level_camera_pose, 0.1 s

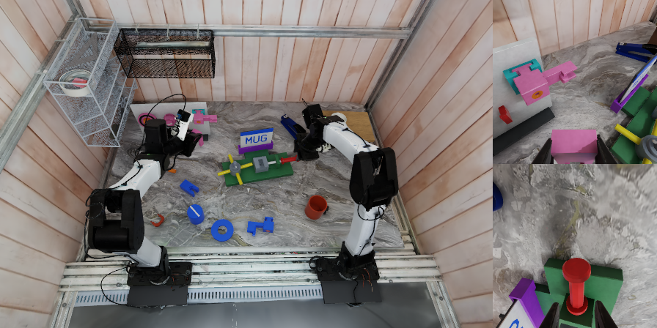R 217 867 598, -22 95 20, 20 24 -95, 31. L -169 763 609, 51 41 76, 84 -3 -54, 34. Camera 950, 2 84 54, 100 -2 0
R554717399478595520520524405031 L458691402551541576584497446034

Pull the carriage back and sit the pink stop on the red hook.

R554717399478596519520524405031 L440688412515539591599496485000
